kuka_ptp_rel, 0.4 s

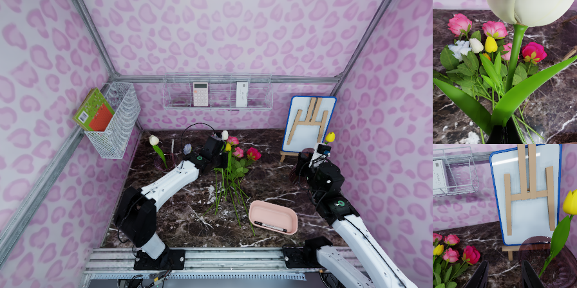R joints 11 45 38 -4 17 11, 317 -290 292, 97 -11 -21, -14 -98 -11, 34. L joints -36 94 75 -26 -4 -23, 378 42 196, 60 -36 -71, -27 -93 23, 3. Camera -103 68 885, 63 0 -77, -1 -100 -1

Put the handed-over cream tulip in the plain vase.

R: PTP_REL {A1 -2.11, A2 4.33, A3 5.43, A4 2.43, A5 -23.61, A6 -4.35}
R: GRIP(35.2)
L: PTP_REL {A1 1.00, A2 -2.76, A3 -4.21, A4 17.11, A5 10.12, A6 11.63}
L: GRIP(0.0)
